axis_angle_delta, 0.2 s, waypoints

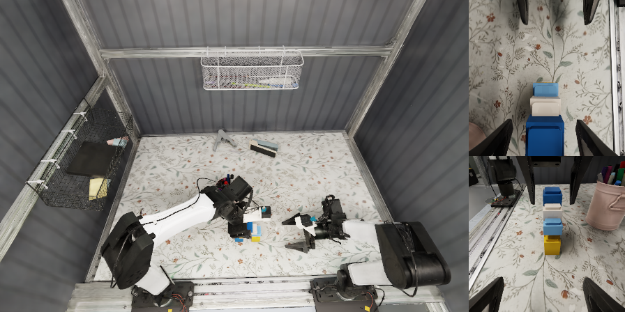R 167 -129 72, 2 96 -27, 100 -3 -2, 82. L 186 12 108, -3 -46 -89, -100 3 2, 65. Camera -128 60 889, 63 -1 -77, -3 -100 -1

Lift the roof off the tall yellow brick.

right position: 1.2 3.9 -1.1; rotation: -0.22 -0.54 -0.81 1.4; gripper: 8.2
left position: -0.1 0.2 0.1; rotation: 0.29 -0.21 0.93 0.1; gripper: 6.6
